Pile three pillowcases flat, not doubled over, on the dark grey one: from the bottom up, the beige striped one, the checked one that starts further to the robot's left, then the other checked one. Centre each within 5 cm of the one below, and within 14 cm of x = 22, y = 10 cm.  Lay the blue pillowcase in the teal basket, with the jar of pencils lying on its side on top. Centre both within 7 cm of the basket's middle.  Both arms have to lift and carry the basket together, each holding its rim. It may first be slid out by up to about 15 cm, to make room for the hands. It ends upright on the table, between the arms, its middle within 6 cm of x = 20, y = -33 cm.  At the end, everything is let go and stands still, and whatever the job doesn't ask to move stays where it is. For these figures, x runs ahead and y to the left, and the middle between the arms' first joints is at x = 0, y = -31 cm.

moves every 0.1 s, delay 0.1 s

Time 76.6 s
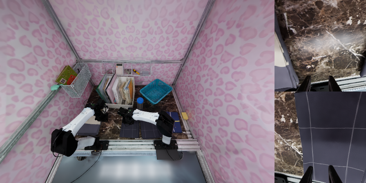C550 R473703323479597509597522493026 L425698324510599498599490489029

R533498497500500497500 L530505500500496497500
R533497499501500497500 L533506500500495497500
R534498499 L534506501500494497500
R532499498 L532505500500496498500
R534498498500500497500 L535505502500495497500
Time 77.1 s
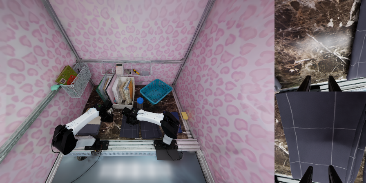C550 R485704323482598509598519494026 L440701323512599497599488489029

R532498498 L536504504501494497500
R534499497 L539503504501495497500
R527499496 L529499506502496496500
R522498496 L525497508503495496500
R520498496500499498500 L523496507502496496500
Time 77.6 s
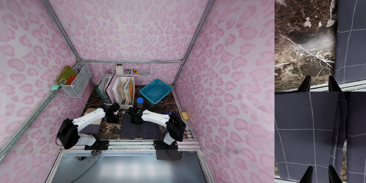C550 R492704323483598510598518493026 L449703322513599496599487491029

R521499496 L524497506502497497500
R520498496 L522497505502498497500
R520499495 L518497505502498497500
R518499495 L516497505502498497500
R517499495 L515497505501498498500
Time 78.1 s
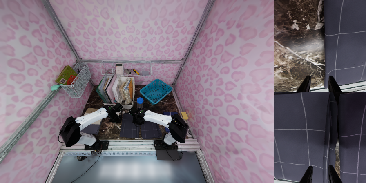C550 R496705323484598510598517494026 L456704322514599497599486493029

R516499495 L516496504501498498500
R516499495 L516496505501498498500
R515498495 L513496504502499497500
R512498495 L509496504502499498500
R510498495 L507496504
